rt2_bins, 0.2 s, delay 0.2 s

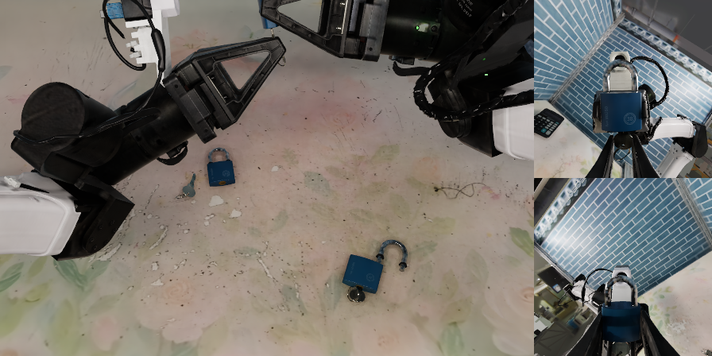R 301 -8 363, 2 99 14, 77 8 -63, 37. L 276 -3 334, 36 -85 39, -79 -5 61, 19. Camera -117 -12 716, 56 2 -83, 2 -100 -1

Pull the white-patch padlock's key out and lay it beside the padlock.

0 128 128 128 128 128 128 255 128 128 128 128 128 128 220
